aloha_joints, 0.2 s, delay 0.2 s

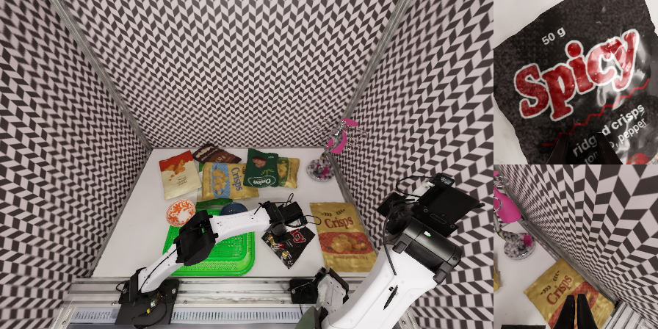R joints -48 50 75 -60 -2 -1, 171 -483 345, 56 -58 -59, -72 -70 0, 1. L joints -68 141 118 -51 2 9, 201 -198 20, 6 -27 -96, -97 -23 0, 24. Camera -45 -55 793, 64 1 -77, 0 -100 -1
[-1.185, 2.465, 2.066, -0.892, 0.041, 0.154, 0.26, -0.836, 0.876, 1.301, -1.047, -0.040, -0.018, 0.02]

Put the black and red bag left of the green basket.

[-1.180, 2.461, 2.090, -0.914, 0.044, 0.159, 0.29, -0.836, 0.876, 1.301, -1.047, -0.040, -0.018, 0.01]
